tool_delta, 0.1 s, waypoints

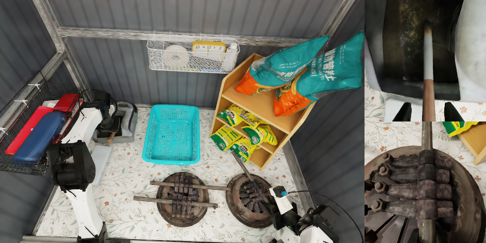R 362 789 209, -31 67 67, 91 1 41, 16. L -336 749 546, -13 94 31, 99 12 4, 35. Camera 871, 2 78 62, 100 -2 0

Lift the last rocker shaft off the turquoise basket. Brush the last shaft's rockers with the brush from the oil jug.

R501494500501501503484 L500500500500500500501
